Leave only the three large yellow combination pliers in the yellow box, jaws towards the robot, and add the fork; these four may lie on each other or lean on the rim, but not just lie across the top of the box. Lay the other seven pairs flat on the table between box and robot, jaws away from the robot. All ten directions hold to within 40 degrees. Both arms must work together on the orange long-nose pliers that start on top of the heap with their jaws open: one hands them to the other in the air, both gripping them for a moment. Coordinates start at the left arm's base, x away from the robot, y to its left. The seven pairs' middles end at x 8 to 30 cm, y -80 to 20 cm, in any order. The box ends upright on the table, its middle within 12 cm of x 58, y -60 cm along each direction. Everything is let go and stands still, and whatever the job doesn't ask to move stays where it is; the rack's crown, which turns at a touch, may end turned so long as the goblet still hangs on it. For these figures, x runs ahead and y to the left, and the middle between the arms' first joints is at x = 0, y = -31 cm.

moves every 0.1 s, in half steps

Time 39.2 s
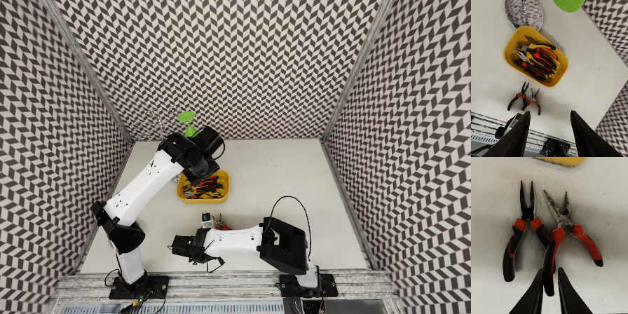C550 R478710314505590543598487516022 L472653356504593536579475555057

R495492497500500503477
R495494497500500503477
R497494497500500503487
R496494498500498503487
R496494498500500503487
R499470498504496502490
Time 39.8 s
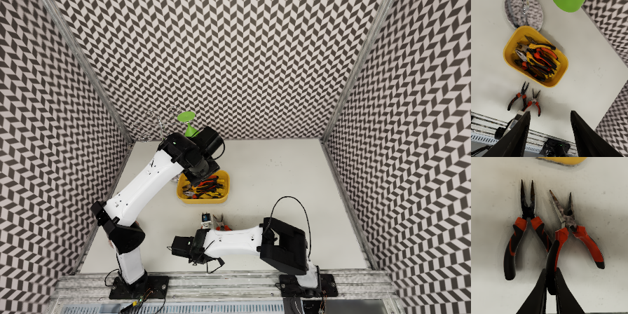C550 R477710313505590543598487516013 L472653356504593536579475555057

R502446499508494501490
R505418506519486497490
R507392518529480496490
R509376545544470493490
R509374566558462487490
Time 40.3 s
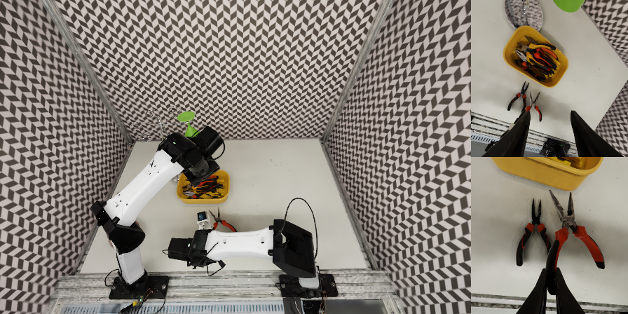C550 R477700313502586551596484522013 L472653356504593536579475555057

R512384587567458482490
R510394597572454480490
R511412611575452480490
R506422624577454482490
R497426635578454486490
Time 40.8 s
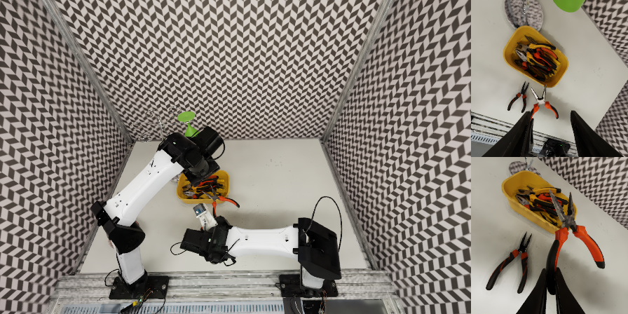C550 R482687330491561579581458542013 L472653356504593536579475555057

R484422635577454492490
R476420613570460498490
R470414594562464505490
R468414561547474512490
R468418533533482517490
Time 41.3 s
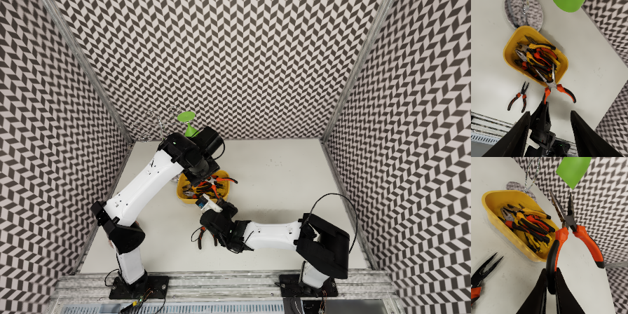C550 R483684348480539590565437542013 L472653356504593536579475555057

R472430516523488520490
R480446507514492520490
R485456505510494518490
R490460503508494519490
R493464504507496518490
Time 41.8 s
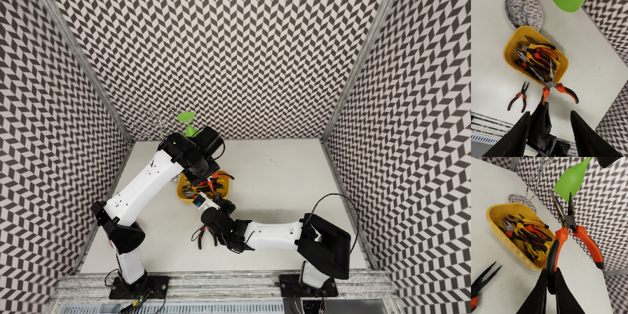C550 R480679349475534591565436542013 L472653356504593536579475555057

R493470504506498516490
R493480504505500512490
R496490501504500507490
hold
hold
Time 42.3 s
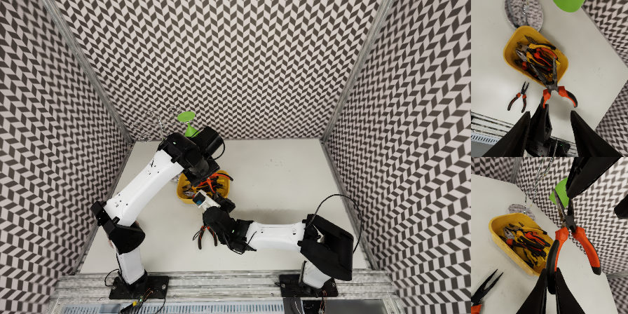C550 R479676349472529591569440540013 L472653356504593536579475555057

hold
hold
R501504502
R501504502
hold
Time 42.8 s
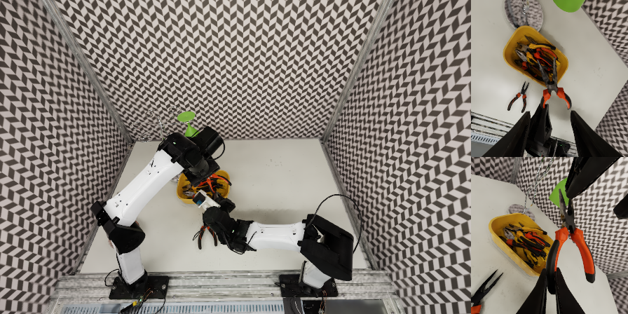C550 R479676349472529591569440540013 L472653356504593536579475555057

R500504500
hold
hold
hold
hold
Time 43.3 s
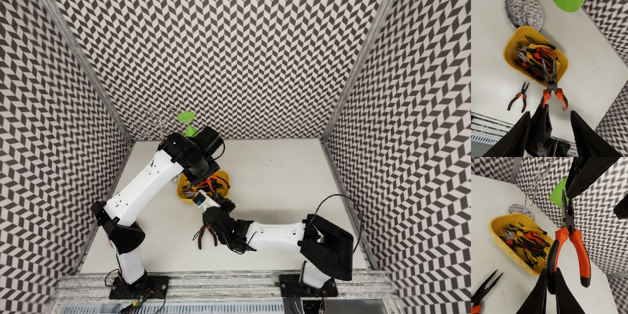C550 R479676349472529591569440540013 L472653356504593536579475555057

hold
hold
hold
L505516506496502495505
L512530514492506491505
L514546520489510491506
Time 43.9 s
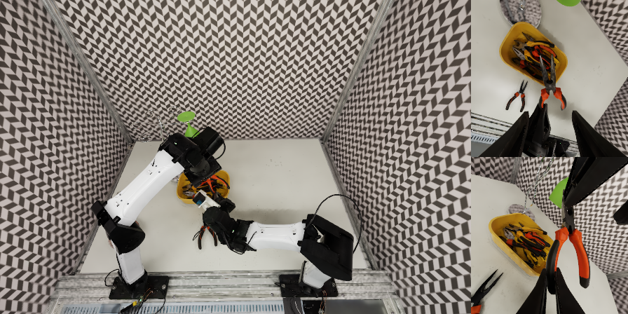C550 R479676349472529591569440540013 L473655356507594534579474555062

L514554522489512491500
L514554522492508494500
L515552521496506495500
L514546520
L508544519
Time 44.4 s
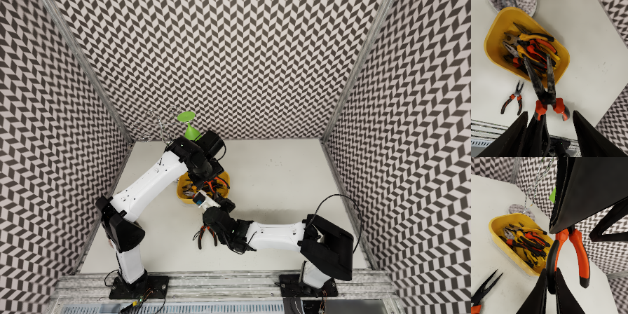C550 R479676349472529591569440540013 L475664359511595530580474554064

L503530516
L500520513
L498510510
L497510505
L495510504
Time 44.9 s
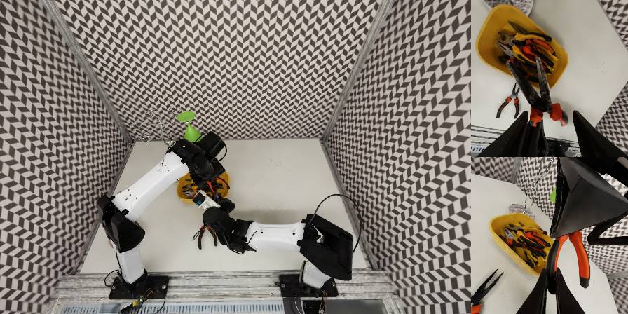C550 R479676349472529591569440540013 L477666360512594531580472553064

L494512502
L494510502
L496508501
hold
hold
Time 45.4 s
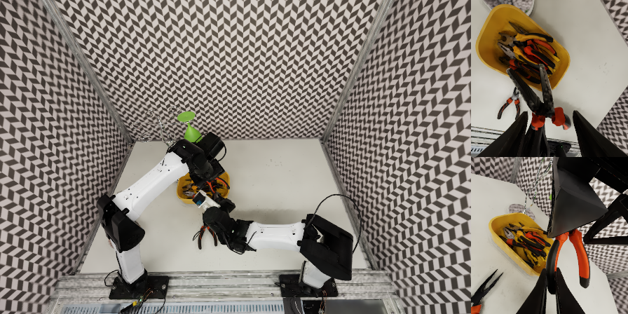C550 R479676349472529591569440540013 L476667361512595530581473553064

hold
hold
L497500497498500501488
L493502495500500500488
L493502495498500501460
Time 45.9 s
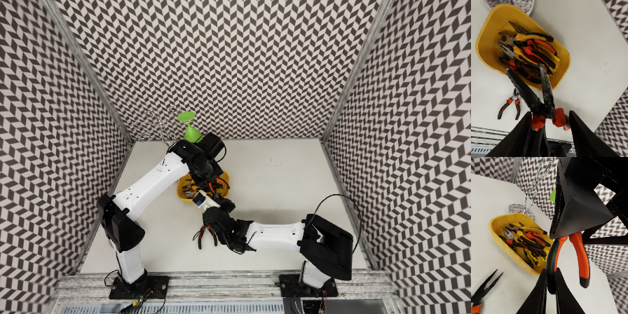C550 R479676350473529592569439540013 L475668361511595529581474553045

L495500497500500500460
L499490498503500497463
L499490498502500499463
L499488498502500499463
L499488498
L499488498
L499488498
L499490498
L499488498
L499490498
L499490498
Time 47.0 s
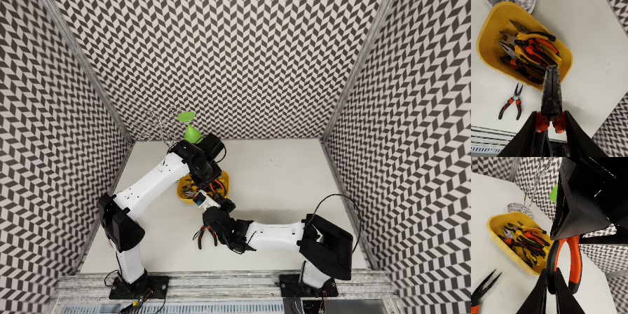C550 R479676350473529592569439540013 L475669361511595529581475553038

L499490498
L499490498
L499492498
L502494499
L502494499
L500494500
L502494499
L502494499
L502494499
L502494499
L502494499
L502496499
L502496499
L502496499
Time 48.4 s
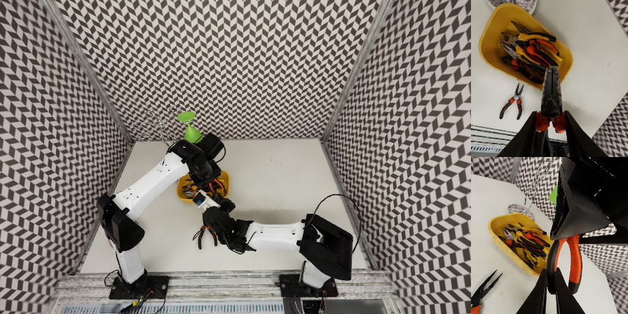C550 R479676349472529592569439540013 L475668360510595529581475553038

L501496502
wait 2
R503504500
hold
R503504500
R503504500499500498514
R503504500499500498513
R503504500499500498511
L500508503
L501514504
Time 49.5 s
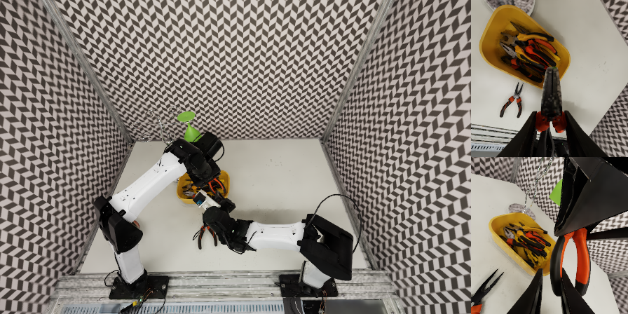C550 R479676349472530591569440541025 L475666360512595529581473552038

L501516504
L501516504
L501514504
L497526524
L493536541
L474542531
L458542512
L426534460
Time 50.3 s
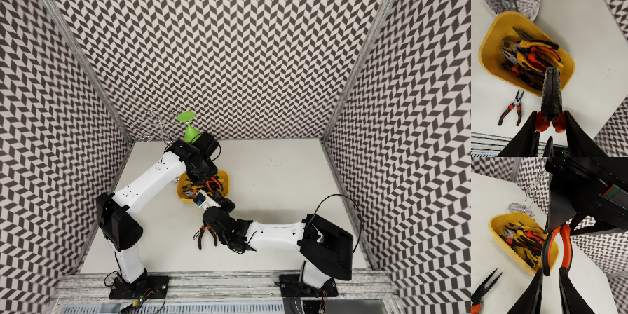C550 R479676350472530591568440541025 L471671364511595529580474555038

L402508423
L391498417493516498490
L392504429486526499490
R519510510499508493500 L397542420462542509490
R516514510498508491500 L412578404447554512490
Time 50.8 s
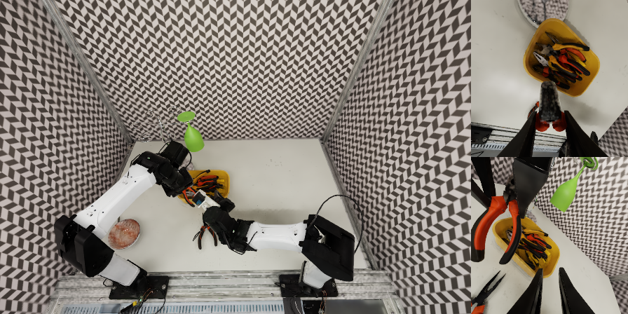C550 R478675349470529591569441542025 L448675352512597523583478550038

R508510503499504496500 L438592385437564509490
R503506500 L446592370433566508490
R493508516497492490500 L448590360431566509490
R489512533492482481500 L448588357430564507490
R479516555485466468500 L451588363430560507490
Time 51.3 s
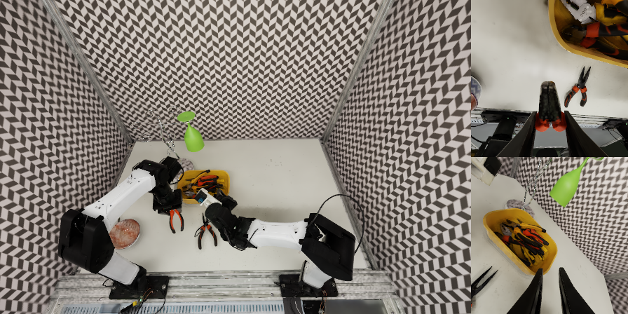C550 R481677353472534590564437543025 L438691333507599486598496521038

R462514567482452460500 L454584373434556506490
R449516570477440454500 L466588402450540503490
R444524564474434451500 L475590424466524503490
R445532558471430448505 L484582453480512501490
R448540553470428447505 L491572471487506500490
